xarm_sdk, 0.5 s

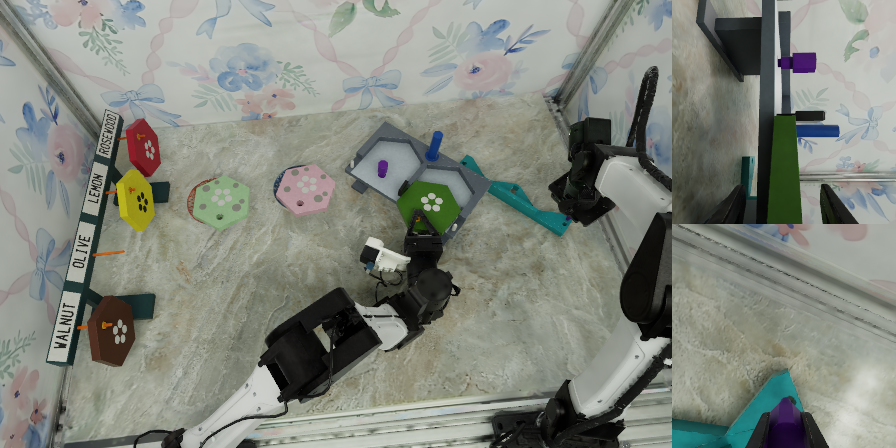R 397 -461 70, 15 -38 -91, -92 -40 2, 19. L 395 -129 85, 100 -8 -1, 1 -1 100, 48. Camera 3 52 853, 47 -2 -88, -9 -100 -2
right.set_servo_cartesian([396.6, -461.1, 70.3, 178.9, -24.2, -65.9])
right.set_gripper_position(179)
left.set_servo_cartesian([395.0, -129.3, 85.0, 90.7, -0.7, 85.4])
left.set_gripper_position(438)

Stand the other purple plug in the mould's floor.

right.set_gripper_position(0)
left.set_servo_cartesian([383.0, -139.4, 85.4, 90.8, -0.8, 82.0])
left.set_gripper_position(445)
